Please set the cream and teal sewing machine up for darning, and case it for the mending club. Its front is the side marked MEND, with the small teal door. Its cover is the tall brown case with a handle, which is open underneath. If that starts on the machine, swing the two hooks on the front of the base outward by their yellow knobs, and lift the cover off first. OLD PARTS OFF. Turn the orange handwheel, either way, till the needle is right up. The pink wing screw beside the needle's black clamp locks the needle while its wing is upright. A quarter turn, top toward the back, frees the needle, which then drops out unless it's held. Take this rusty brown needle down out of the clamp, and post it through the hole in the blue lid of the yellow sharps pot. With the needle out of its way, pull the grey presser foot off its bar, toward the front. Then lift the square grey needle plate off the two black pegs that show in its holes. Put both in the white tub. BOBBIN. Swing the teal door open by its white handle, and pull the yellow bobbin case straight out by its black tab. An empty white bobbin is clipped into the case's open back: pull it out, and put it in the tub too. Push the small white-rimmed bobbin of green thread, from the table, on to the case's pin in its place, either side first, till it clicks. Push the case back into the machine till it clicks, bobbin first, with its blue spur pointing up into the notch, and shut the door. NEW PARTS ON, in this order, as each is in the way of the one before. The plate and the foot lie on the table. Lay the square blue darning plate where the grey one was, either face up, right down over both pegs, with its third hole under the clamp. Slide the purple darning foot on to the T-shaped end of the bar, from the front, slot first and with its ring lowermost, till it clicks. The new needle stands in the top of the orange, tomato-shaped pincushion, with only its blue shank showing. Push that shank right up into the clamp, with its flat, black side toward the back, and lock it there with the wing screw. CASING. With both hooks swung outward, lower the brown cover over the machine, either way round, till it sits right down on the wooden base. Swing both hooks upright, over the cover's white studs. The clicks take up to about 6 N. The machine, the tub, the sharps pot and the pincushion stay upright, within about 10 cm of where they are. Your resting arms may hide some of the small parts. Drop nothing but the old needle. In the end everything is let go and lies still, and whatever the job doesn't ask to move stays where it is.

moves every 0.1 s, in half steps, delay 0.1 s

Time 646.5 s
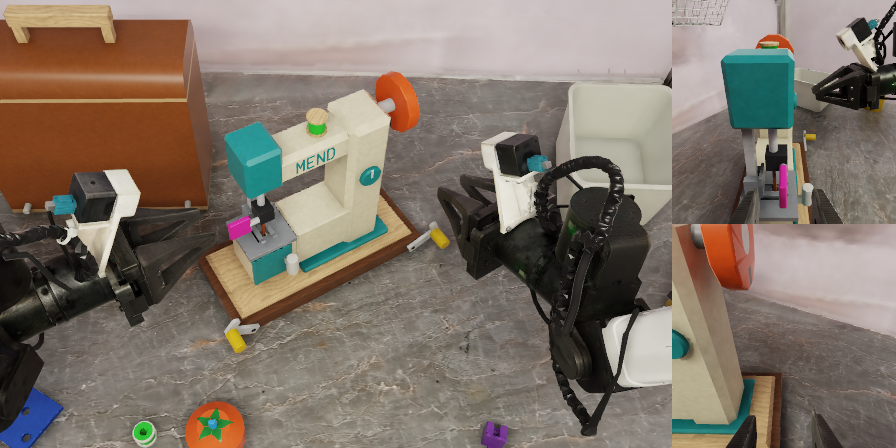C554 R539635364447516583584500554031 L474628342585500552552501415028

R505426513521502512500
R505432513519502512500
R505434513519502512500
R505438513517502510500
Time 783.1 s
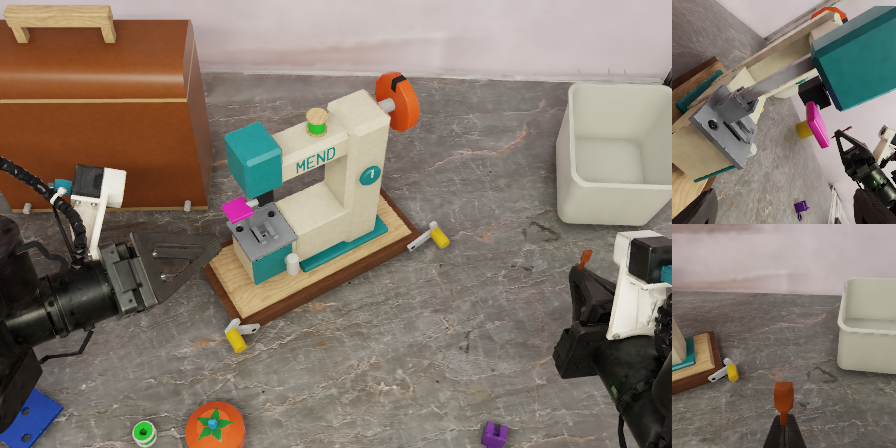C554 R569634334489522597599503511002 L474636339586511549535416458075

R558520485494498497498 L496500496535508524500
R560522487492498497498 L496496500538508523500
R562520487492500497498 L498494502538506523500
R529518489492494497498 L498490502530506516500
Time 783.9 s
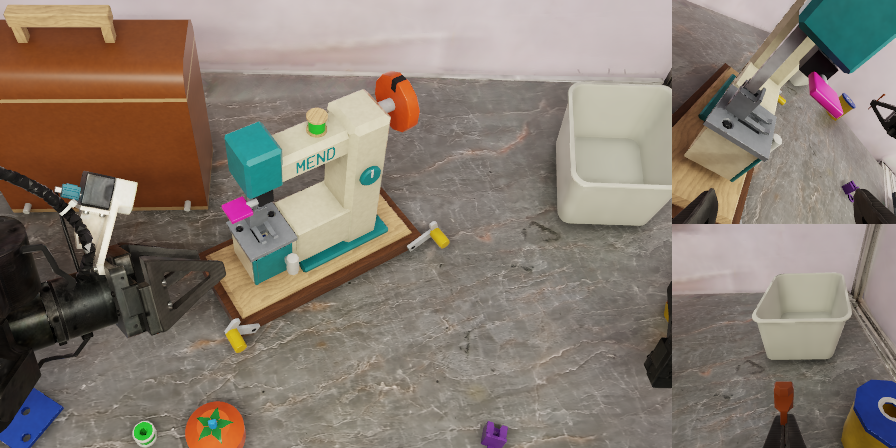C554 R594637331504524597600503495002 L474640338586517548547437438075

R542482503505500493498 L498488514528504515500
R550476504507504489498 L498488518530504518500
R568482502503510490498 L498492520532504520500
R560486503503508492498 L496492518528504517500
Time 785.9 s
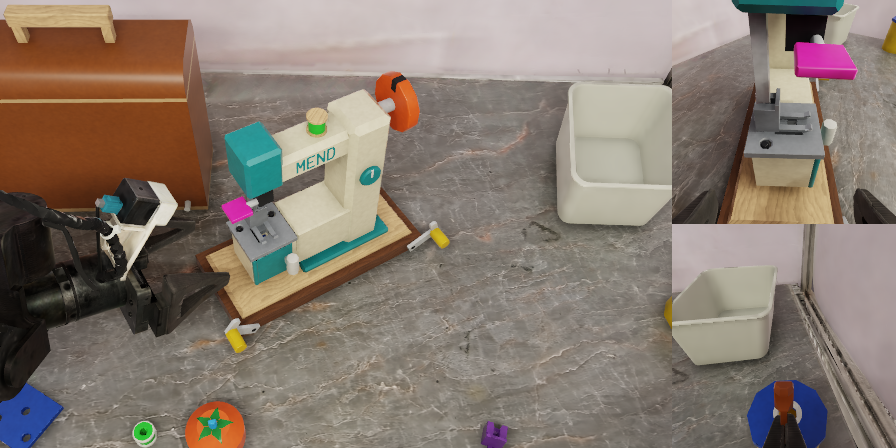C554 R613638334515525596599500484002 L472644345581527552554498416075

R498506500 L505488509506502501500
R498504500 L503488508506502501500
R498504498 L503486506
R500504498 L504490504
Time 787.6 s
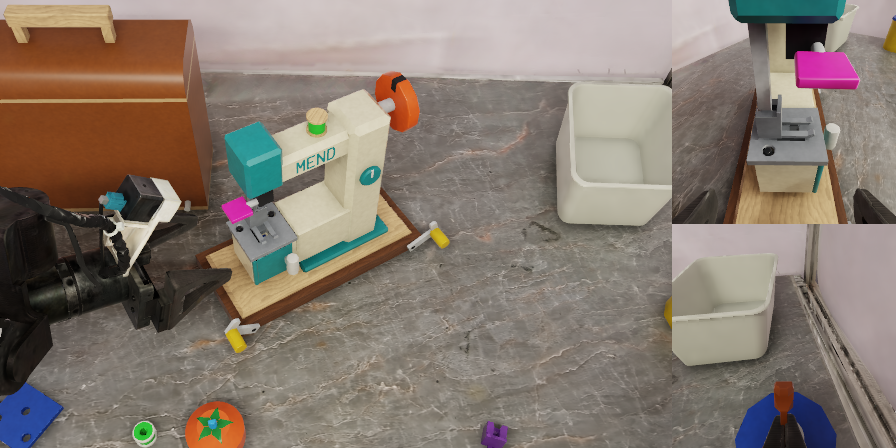C554 R615644342513529595599501486002 L473644346582526552553500415075

R506488515506502499498 L502496500
R505484509506502497498
R503488506509502495498
R503490506511502493498
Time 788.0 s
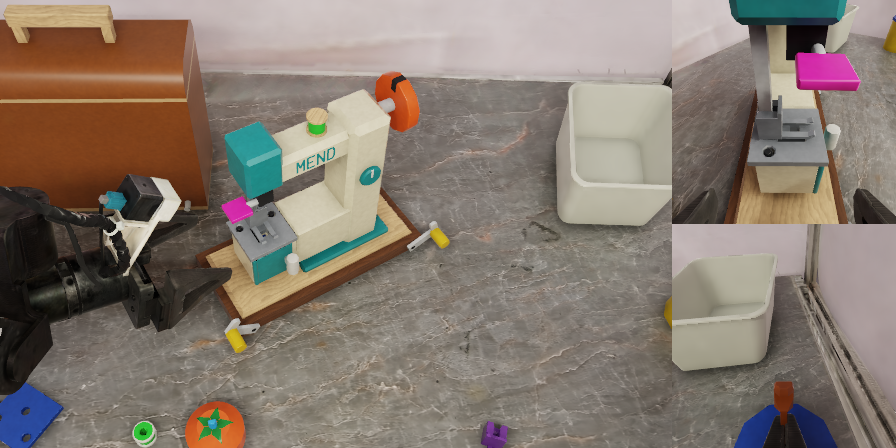C554 R615644343514528595599501486002 L473643347582526552553500415075

R503500506511502495498
R502506504508502497498
R498506500508502497498
R496506498506502499498
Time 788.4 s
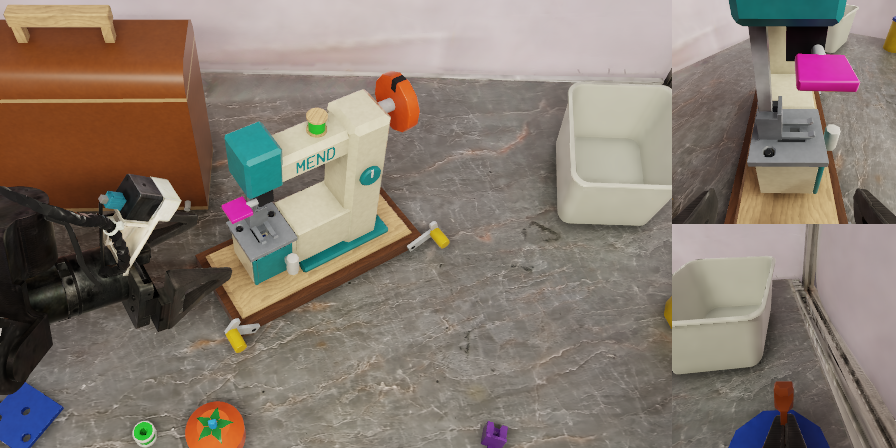C554 R616645345514526595599499485002 L473643347582526552553500415075

R495508495504502500498
R493514493502502502498
R491518493500502504498
R491518491
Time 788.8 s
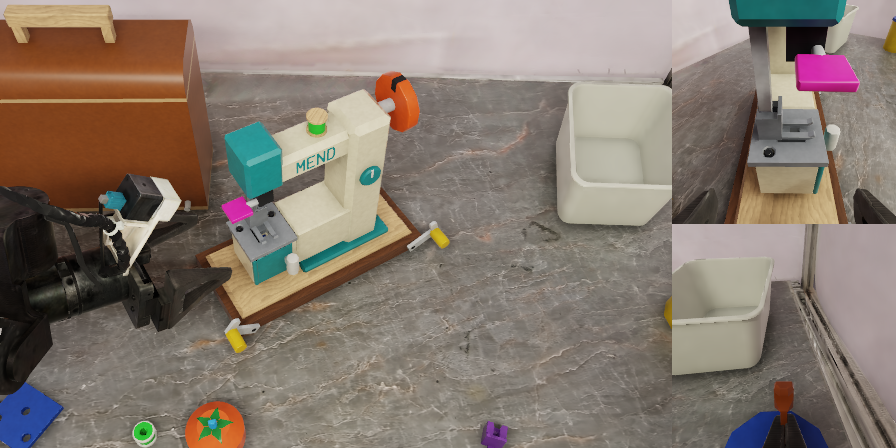C554 R616646345515526596599499485002 L473643347582526552553500415075

R493512493
R493508493
R493506493
R493506493
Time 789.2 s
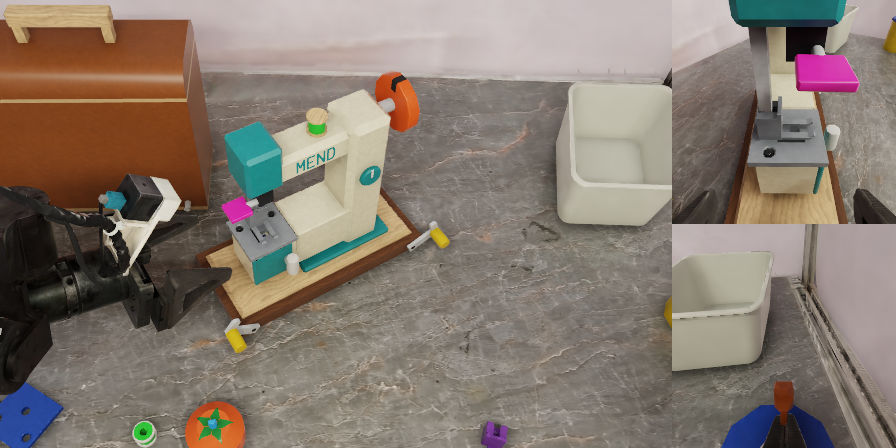C554 R616647345514526595599499485002 L473643347582526552553500415075

R493506493
R493506493
R495506495
R496502498
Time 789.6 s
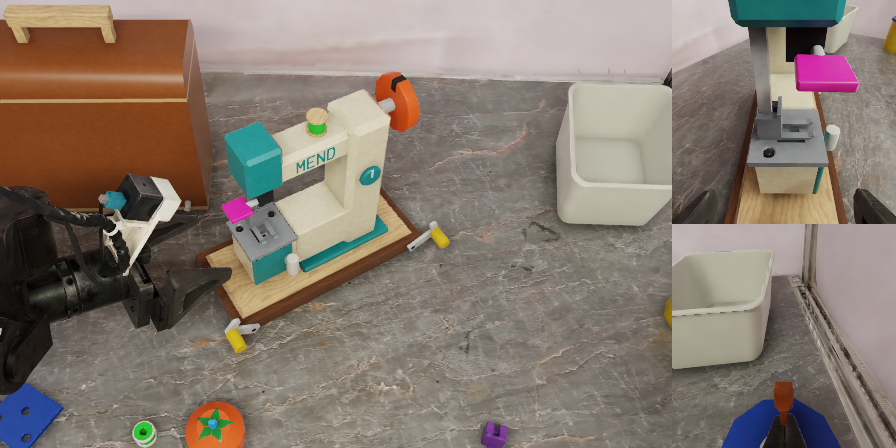C554 R615648344515526595599500485002 L473643347582526552553500415075

hold
hold
hold
hold
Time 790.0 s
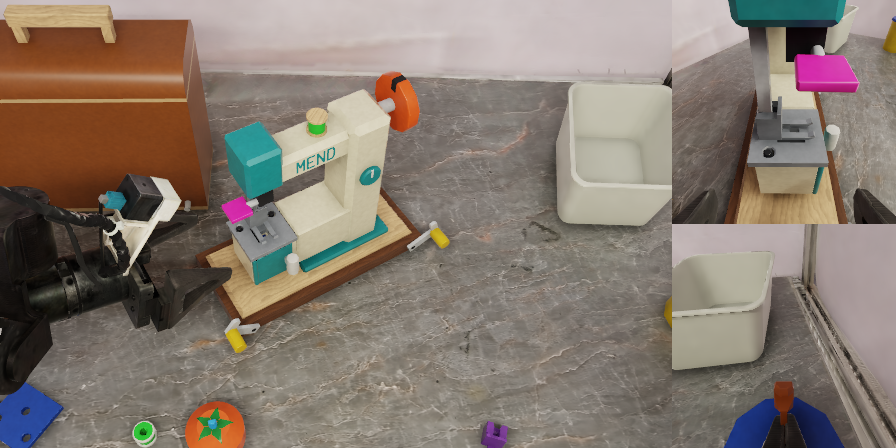C554 R615648344515525596599500484002 L473643347582526552553500415075

R500502500498500500520
R500502500498500500520
R500502500498500500515
hold
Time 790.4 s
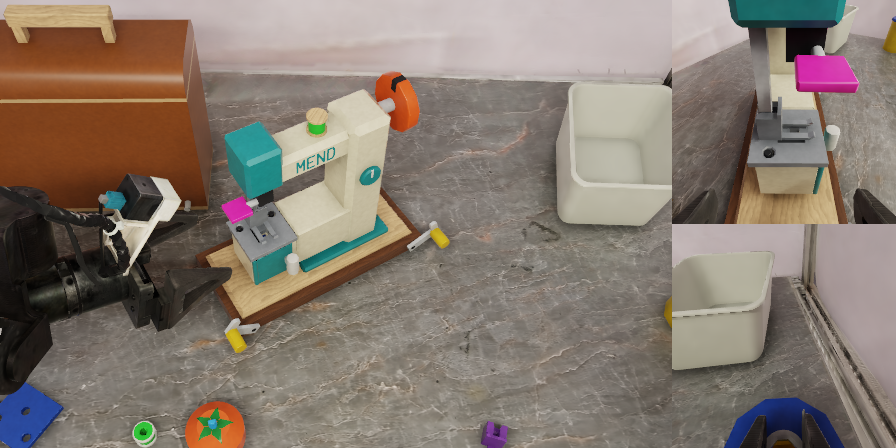C554 R615648344515525596599500484021 L473643347582526552553501415075

hold
hold
hold
hold
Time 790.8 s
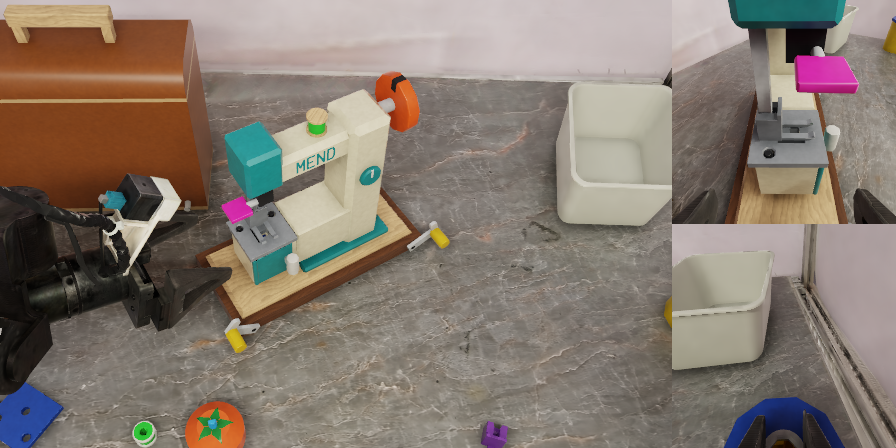C554 R615648344515525595599500484021 L473643347582526552553501415075

R495500489493498505500
R489500477489496509500
R490486469491498507500
R492474465496498504500
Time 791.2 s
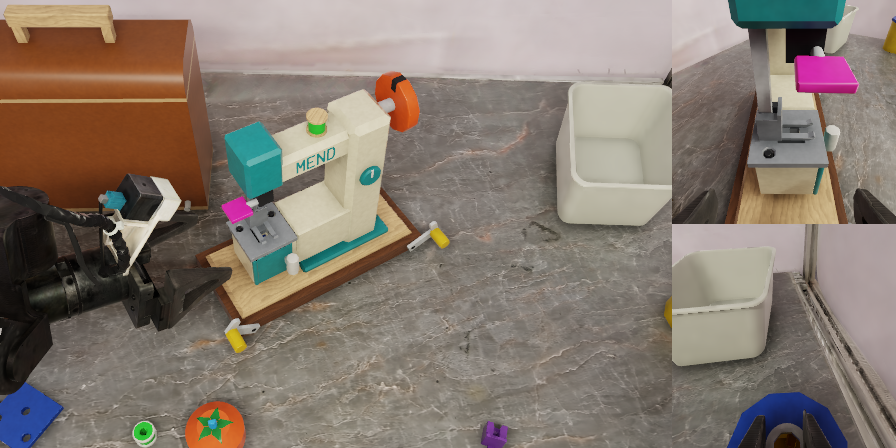C554 R614646342514528595599501485021 L473643347582526552553501415075

R481468472502498500512
R466464482506496497512
R440472495506492497507
R423480505508490497500
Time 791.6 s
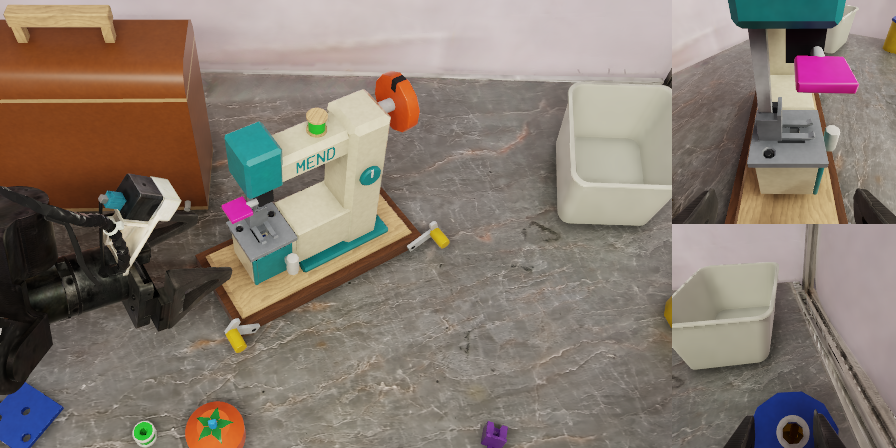C554 R610639339514525596599499486033 L473643347582526552553501415075

R423486507506492499500
R427492506508494501500
R431484506510494501500
R431484508512494501500
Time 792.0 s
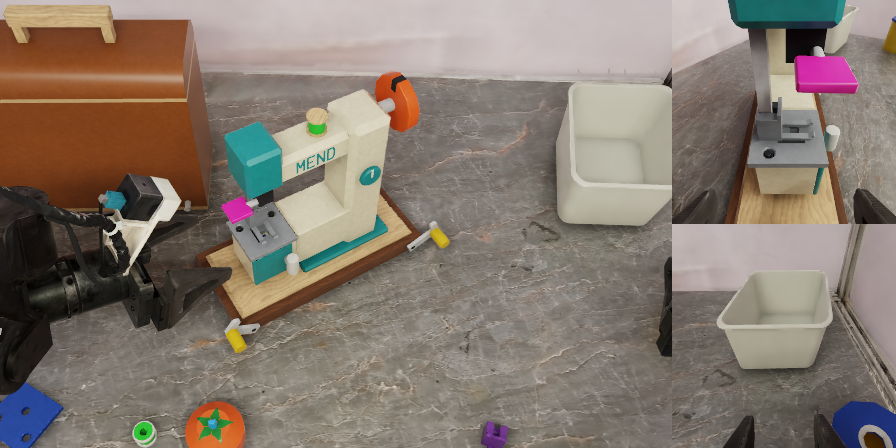C554 R594639340504524597600499497033 L473643347582526552553501415075

R430478510516494502500
R428476510518494502500
R428474510518494502500
R461474509516500502500
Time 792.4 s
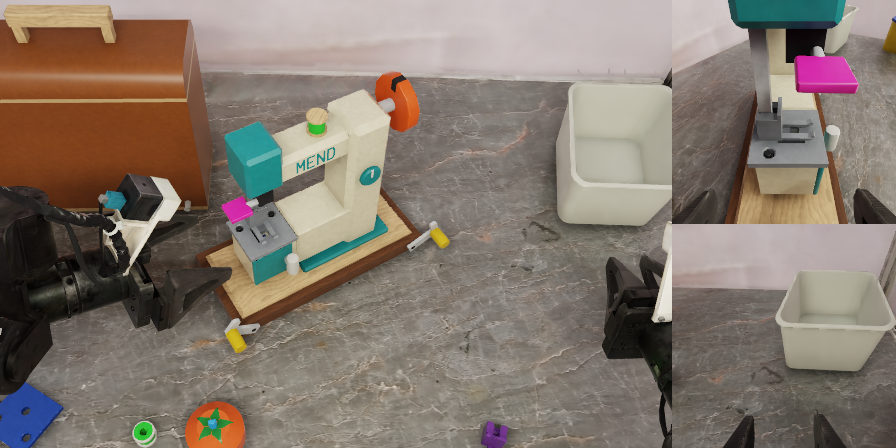C554 R579640341494523597600499506033 L473643347582526552553501415075

R461474509514500504500
R453476509514498504500
R426480510513492506500
R449480508513496506500
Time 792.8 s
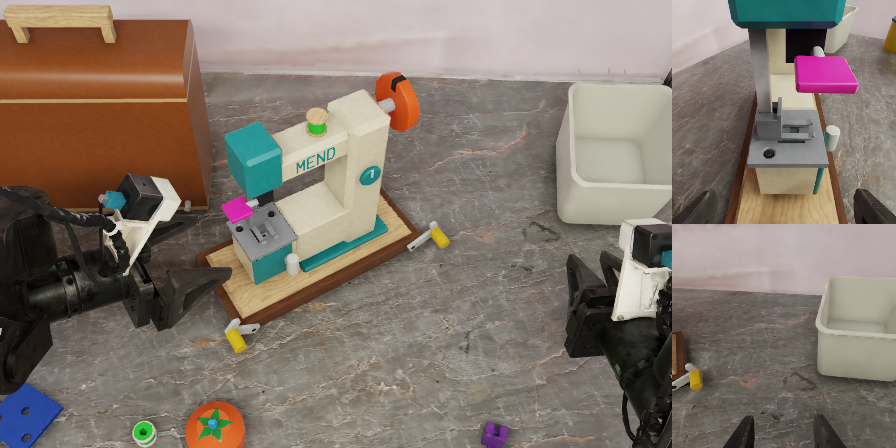C554 R566641342486522597599499514033 L473643347582526552553501415075

R455474509513498506500
R448466512515496506500
R426468511515490506500
R446466516515494508500
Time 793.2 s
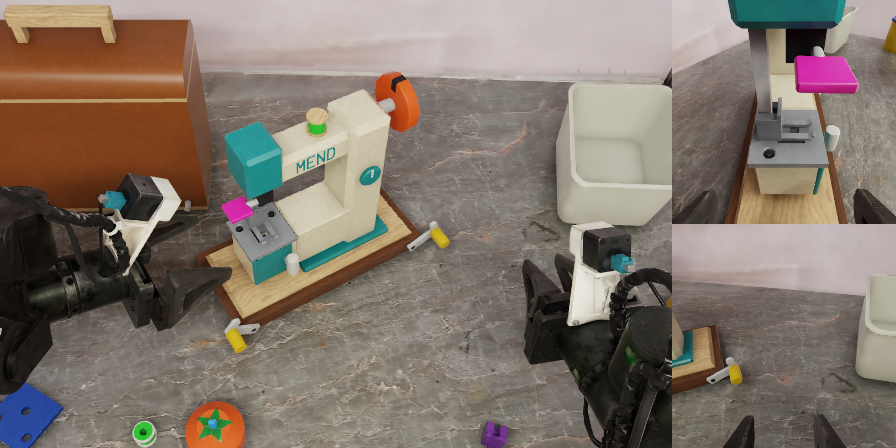C554 R557642341480523595598498520033 L473643347582526552553501415075

R448458518517496508500
R441452519519496510500
R419454519519492510500
R442458517517496512500
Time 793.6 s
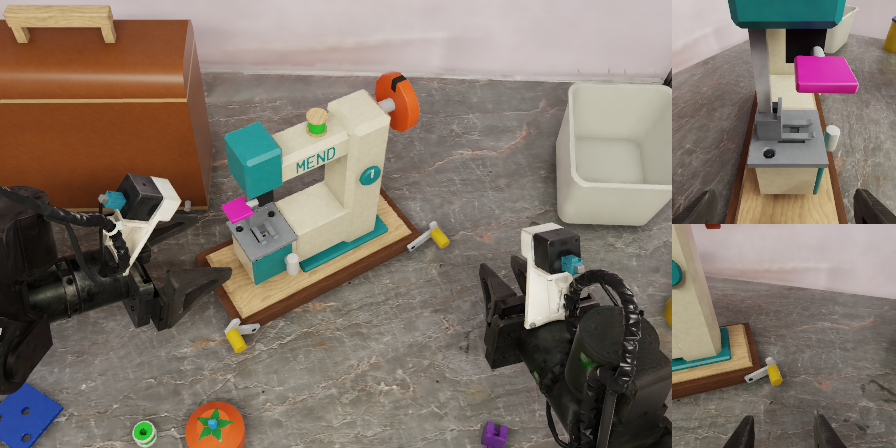C554 R545642341473523594596498528033 L473643347582526552553501415075

R444458518517496512500
R440458515517496512500
R420460515517492512500
R438460515514494514500
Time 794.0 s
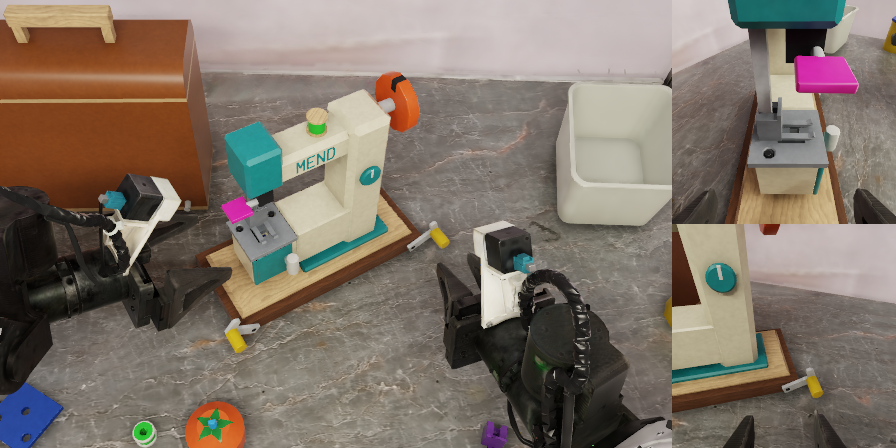C554 R534642341467521592594497534033 L473643347582526552553501415075

R442462515514496514500
R436462513514496514500
R416468510514490514500
R434468510513494514500
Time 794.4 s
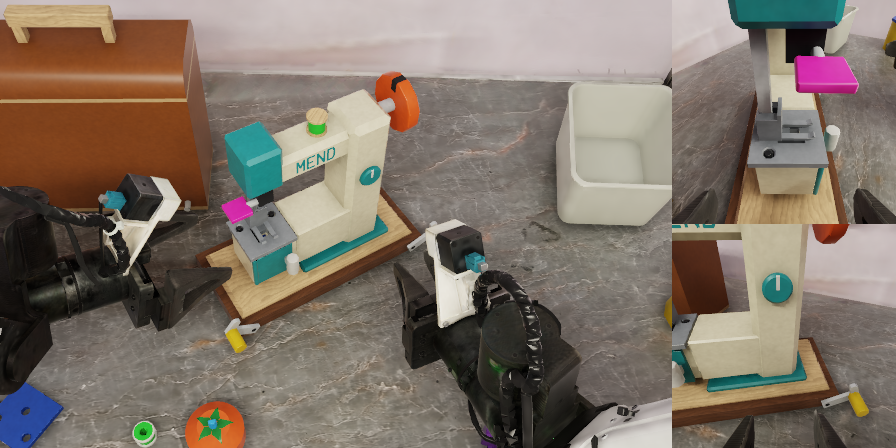C554 R521642341460520589591497541033 L473643347582526552553501415075

R438466513513494514500
R432466512513494514500
R414470510513490514500
R435474508513494514500
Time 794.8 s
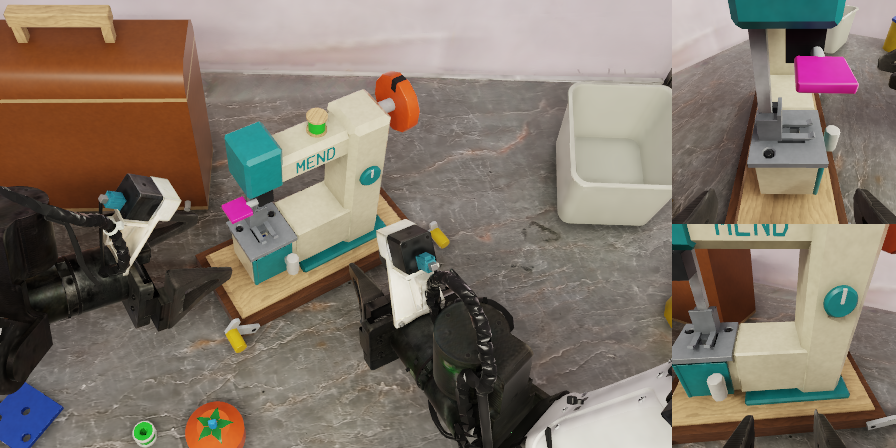C554 R511642341455518587589497546033 L473643347582526552553501415075

R437474509513494514500
R438472511513494514500
R430470510511492513500
R438472517511494513500
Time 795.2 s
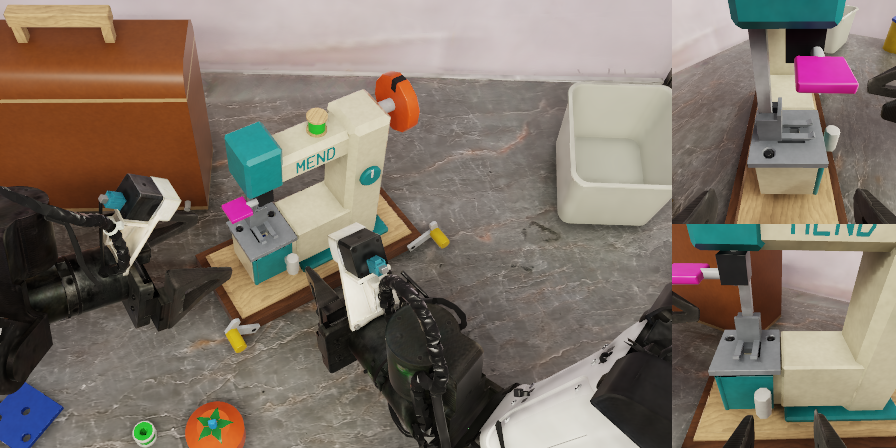C554 R499642341449516585586498552033 L473643347582526552553501415075

R453476521509496511500
R463484526507498509500
R471484521507498509500
R477484522505498507500
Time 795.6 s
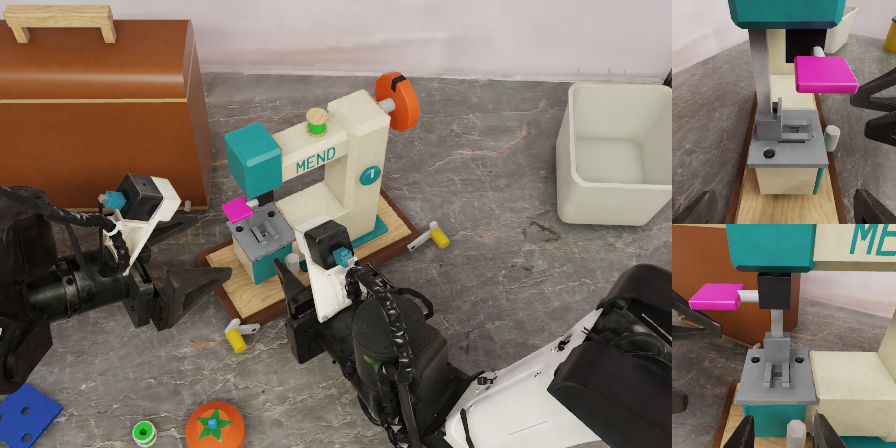C554 R494642343448514584585498553033 L473643347582526552553501415075

R482486520505498507500
R483484522505498507500
R485488524505500507500
R487490525503500506500
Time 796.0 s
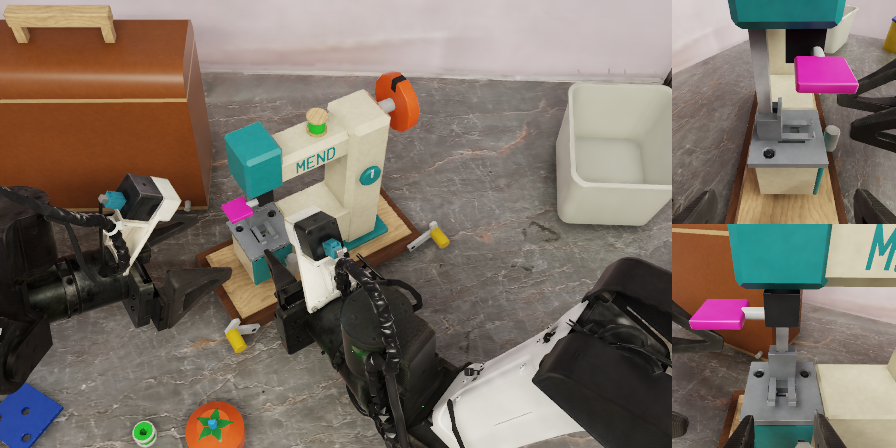C554 R492641345448513584585499553033 L473643347582526552553501415075

R487492523503500506500
R492492519504500504500
R494492515
R496492514
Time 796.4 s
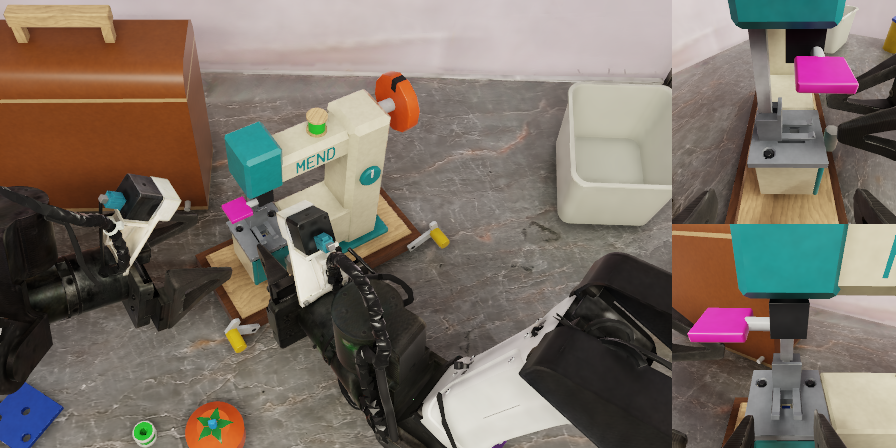C554 R491641346448512585585499553033 L473643347582526552553501415075

R496492514504500504500
R496490514504500504500
R499490512504500504500
R499490510504500504500
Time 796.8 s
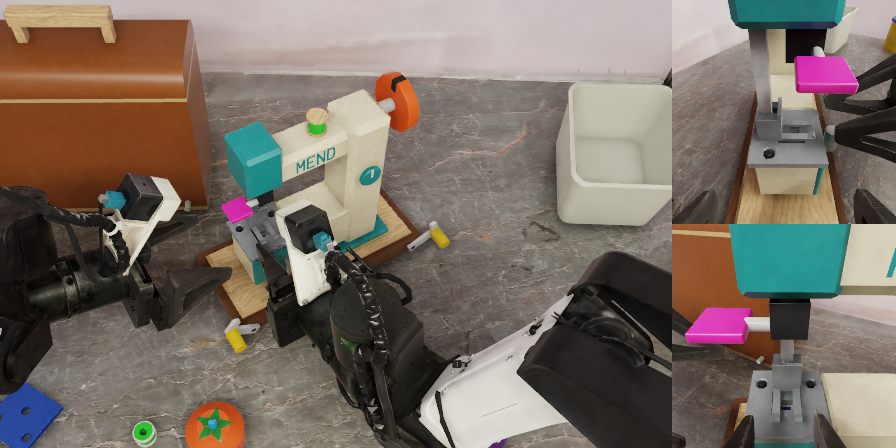C554 R490641347448512585585499552033 L473643347582526552553501415075

R499492506
R498492504
R498490502
R500490502
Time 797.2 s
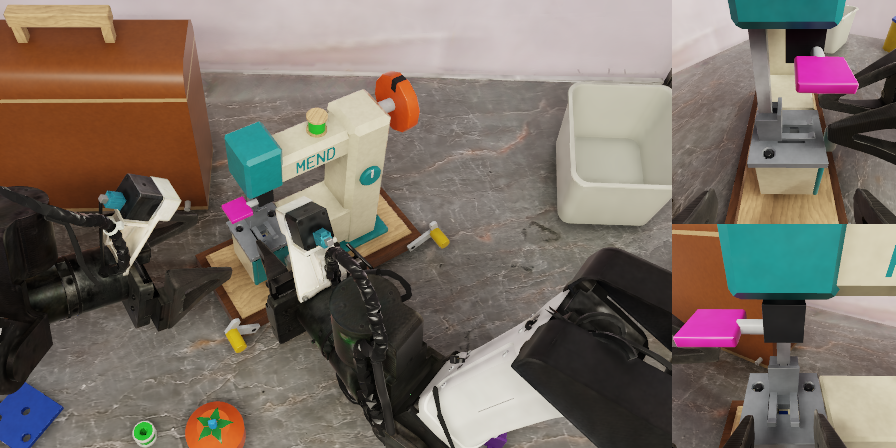C554 R490641348448512585585499553033 L473643347582526552553501415075

R500490502
R500494500
hold
hold
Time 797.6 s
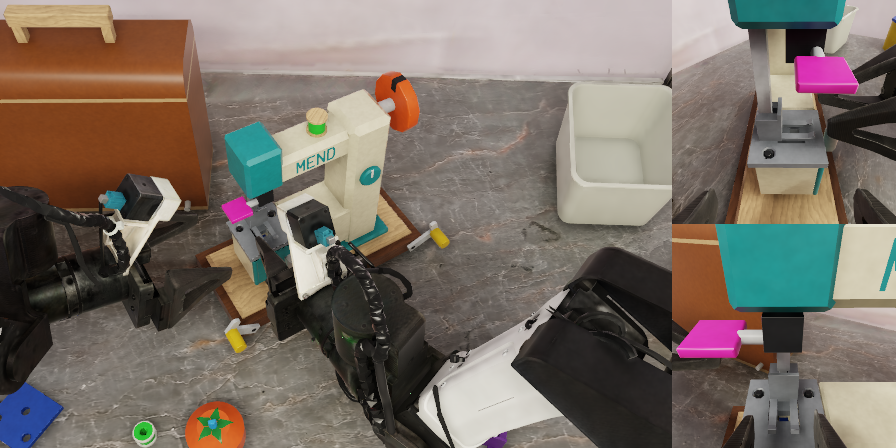C554 R490640348448510585585500553033 L473643347582526552553501415075

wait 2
R495502507
R488506517
R483508524
R483514528
R485516526
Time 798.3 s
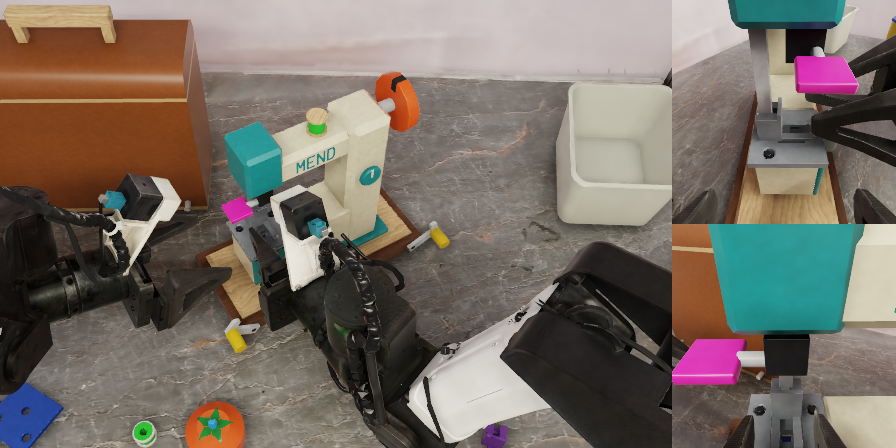C554 R488639351448508585585500552033 L473643347582526552553501415075

R485516526496498496500
R485520526495498495500
R485522526495498493500
R490524517495500493500
